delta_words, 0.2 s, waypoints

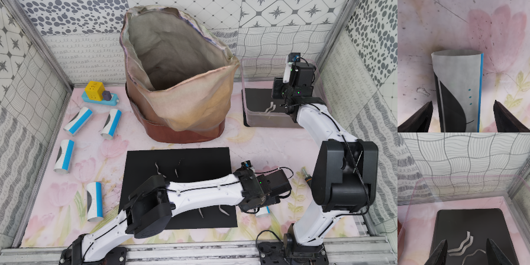R 282 639 620, 6 49 87, 100 0 -7, 43. L 179 812 260, 29 93 22, 93 -33 15, 74. Camera 850, -2 84 54, 100 3 0

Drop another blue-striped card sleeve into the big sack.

R right 0 tipaway 0 open 1 L left 1 down 3 tipaway 0 open 1
